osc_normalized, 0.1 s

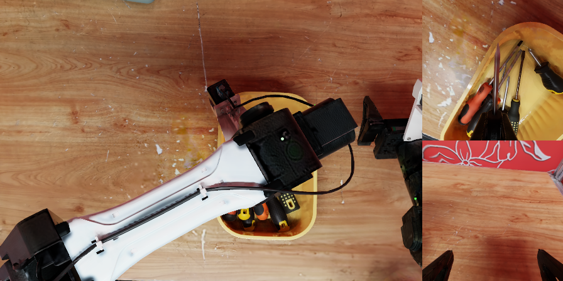R 357 -307 85, 90 6 -42, 8 -100 3, 93. L 255 -57 102, 17 8 -98, 51 -86 2, 14. Camera 157 0 763, 18 0 -98, 4 -100 1

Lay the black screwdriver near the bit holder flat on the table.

[-0.012, 0.022, 0.014, 0.004, 0.081, 0.001, -0.89, -0.010, 0.090, 0.002, 0.015, 0.005, -0.067, 1.00]
